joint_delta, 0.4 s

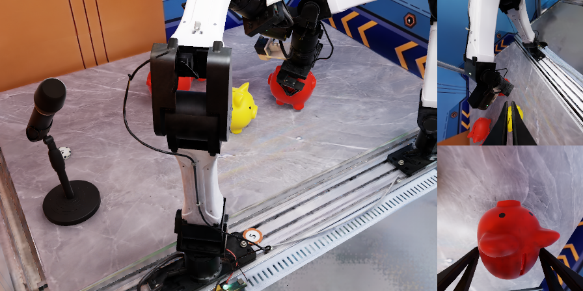R joints 38 100 75 -58 22 3, 309 -148 92, 32 -23 -92, 48 -80 37, 93. L joints -39 81 96 -66 42 73, 185 12 336, -3 -81 -59, -81 37 -46, 7. Camera -416 520 712, 64 -39 -66, -52 -86 0

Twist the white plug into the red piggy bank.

R500500499495504503460 L500500500500500500501
